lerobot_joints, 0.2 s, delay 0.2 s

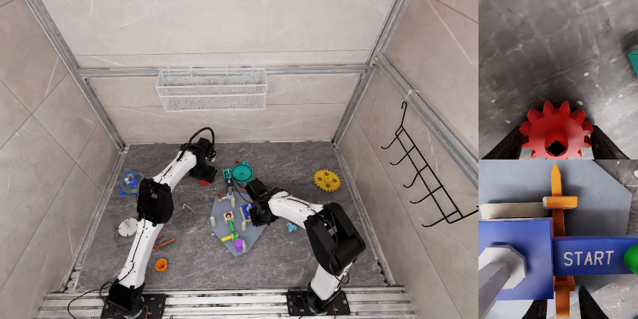R joints 31 100 59 -38 4 15, 291 -138 31, 19 4 -98, 27 -96 2, 32. L joints -21 150 136 -66 1 1, 509 106 15, 16 -7 -98, -38 -92 0, 65. Camera -104 -50 896, 64 0 -77, -2 -100 -1
{"right_j1.pos": 31.4, "right_j2.pos": 99.8, "right_j3.pos": 58.7, "right_j4.pos": -38.1, "right_j5.pos": 4.3, "right_j6.pos": 14.7, "right_grip.pos": 35, "left_j1.pos": -20.8, "left_j2.pos": 150.3, "left_j3.pos": 136.3, "left_j4.pos": -66.3, "left_j5.pos": 0.6, "left_j6.pos": 1.1, "left_grip.pos": 70}

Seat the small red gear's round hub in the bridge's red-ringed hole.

{"right_j1.pos": 31.3, "right_j2.pos": 95.8, "right_j3.pos": 61.5, "right_j4.pos": -45.2, "right_j5.pos": 4.0, "right_j6.pos": 14.1, "right_grip.pos": 36, "left_j1.pos": -19.2, "left_j2.pos": 146.0, "left_j3.pos": 138.2, "left_j4.pos": -69.8, "left_j5.pos": 13.8, "left_j6.pos": -8.1, "left_grip.pos": 59}
